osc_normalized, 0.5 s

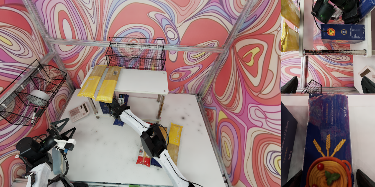R 485 79 85, 69 -1 -72, -2 -100 -1, 77. L 263 318 230, 86 -51 -1, -1 -1 -100, 93. Camera -61 -64 861, 68 2 -74, 5 -100 2

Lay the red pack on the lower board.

[-0.422, 0.014, 0.103, 0.004, 0.005, -0.006, -0.63, 0.000, 0.000, 0.000, 0.000, 0.000, 0.000, -1.00]
